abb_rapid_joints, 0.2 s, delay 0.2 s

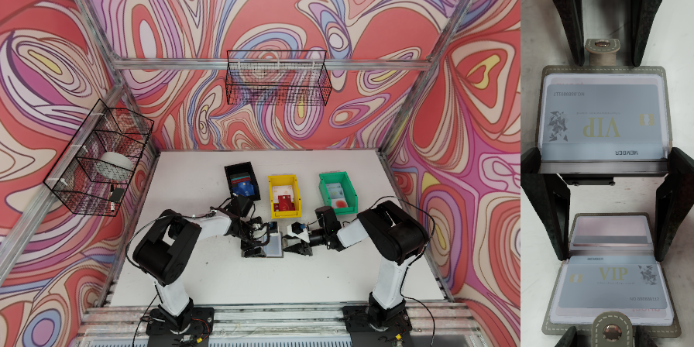R joints 24 110 33 26 -58 -43, 244 -39 14, -2 92 -40, 100 1 -3, 43. L joints -32 101 50 -18 32 53, 248 46 19, -2 -61 -80, -100 1 2, 90. Camera -130 61 878, 64 -1 -77, -1 -100 0
T_ROB_R: MoveAbsJ [24.0,110.2,33.0,26.5,-58.3,-43.2], vmax, fine, tool0;
T_ROB_R: g_MoveTo 42.5;
T_ROB_L: MoveAbsJ [-32.5,100.7,49.7,-18.3,32.5,53.2], vmax, fine, tool0;
T_ROB_L: g_MoveTo 90.3;

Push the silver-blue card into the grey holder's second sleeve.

T_ROB_R: MoveAbsJ [24.4,111.0,33.1,25.3,-55.5,-42.8], vmax, fine, tool0;
T_ROB_R: g_MoveTo 43.5;
T_ROB_L: MoveAbsJ [-32.6,100.1,49.9,-18.8,32.1,52.9], vmax, fine, tool0;
T_ROB_L: g_MoveTo 91.0;
